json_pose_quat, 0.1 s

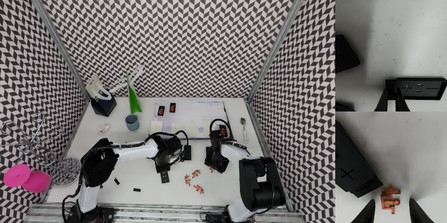R 248 -263 15, 0 0 -100, -49 -87 0, 46. L 232 0 20, 3 -2 -100, -97 -25 -2, 12. Camera -102 -61 881, 64 5 -77, 6 -100 -2
{"right": {"position": [0.248, -0.263, 0.015], "rotation": [0.000, 0.967, -0.253, 0.002], "gripper": 0.046}, "left": {"position": [0.232, 0.000, 0.020], "rotation": [0.000, 0.792, -0.611, 0.016], "gripper": 0.012}}

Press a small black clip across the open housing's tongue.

{"right": {"position": [0.248, -0.262, 0.013], "rotation": [0.001, 0.967, -0.253, -0.004]}, "left": {"position": [0.226, 0.009, -0.008], "rotation": [-0.004, 0.788, -0.616, -0.001], "gripper": 0.004}}
